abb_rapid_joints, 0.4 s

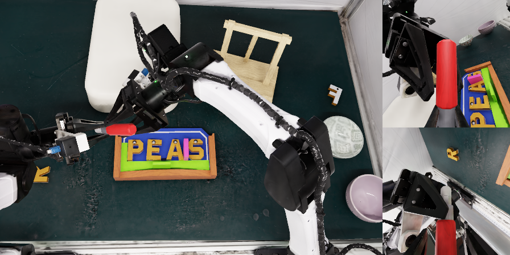R joints 40 122 109 -58 -60 51, 268 103 204, -42 77 -48, -23 -60 -76, 45. L joints -3 80 22 41 71 48, 271 132 181, 27 -96 -9, -82 -18 -54, 19. Camera -5 5 860, 38 -7 -92, -3 -100 7
T_ROB_R: MoveAbsJ [39.5,122.4,109.4,-58.1,-59.7,51.0], vmax, fine, tool0;
T_ROB_R: g_MoveTo 44.8;
T_ROB_L: MoveAbsJ [-3.2,79.5,22.4,41.4,70.5,47.7], vmax, fine, tool0;
T_ROB_L: g_MoveTo 18.8;

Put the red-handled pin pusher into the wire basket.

T_ROB_R: MoveAbsJ [35.7,123.9,116.0,-69.9,-60.7,43.4], vmax, fine, tool0;
T_ROB_R: g_MoveTo 45.1;
T_ROB_L: MoveAbsJ [-3.2,79.4,22.4,41.3,70.5,47.7], vmax, fine, tool0;
T_ROB_L: g_MoveTo 0.0;
